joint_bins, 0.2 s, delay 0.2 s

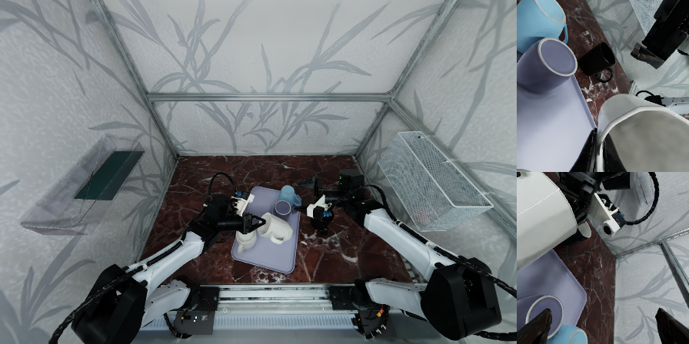R joints 14 75 48 -3 -62 -89, 291 -87 241, 20 95 -25, 52 11 85, 94. L joints -27 69 31 9 47 -33, 227 46 167, 18 -92 -35, -50 -39 77, 7. Camera -49 60 799, 64 0 -77, 0 -100 0

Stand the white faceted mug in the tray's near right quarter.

130 153 167 90 149 125 255 115 132 143 96 105 150 0
